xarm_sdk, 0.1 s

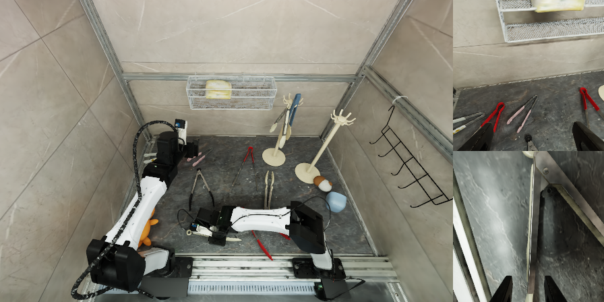R 111 114 42, 4 19 -98, 99 -13 1, 33. L 413 232 327, 92 -16 -36, -17 -99 0, 78. Camera -114 72 885, 64 0 -77, 1 -100 1
right.set_servo_cartesian([111.0, 113.8, 42.0, 179.3, -11.3, 82.4])
right.set_gripper_position(294)
left.set_servo_cartesian([412.7, 231.6, 327.1, 179.4, -69.2, -9.3])
left.set_gripper_position(704)

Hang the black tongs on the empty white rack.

right.set_servo_cartesian([126.1, 108.4, 83.9, 176.0, -17.9, 77.9])
right.set_gripper_position(299)
left.set_gripper_position(715)
